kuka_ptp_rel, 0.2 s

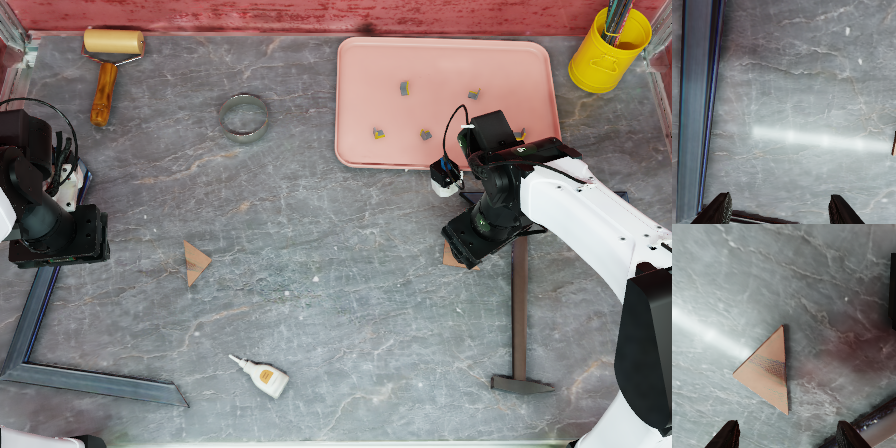R joints 17 107 74 -55 -1 -16, 325 -201 50, 3 1 -100, 56 -83 1, 51. L joints 8 92 69 -62 0 2, 290 346 102, 6 2 -100, 11 -99 -1, 54. Camera 15 13 836, 40 -1 -92, 0 -100 1

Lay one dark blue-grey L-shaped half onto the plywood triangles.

R: PTP_REL {A1 -9.40, A2 -7.49, A3 -9.55, A4 7.77, A5 -0.85, A6 -2.35}
R: GRIP(52.0)
L: PTP_REL {A1 8.10, A2 -1.31, A3 -4.07, A4 5.02, A5 0.85, A6 12.11}
L: GRIP(59.1)
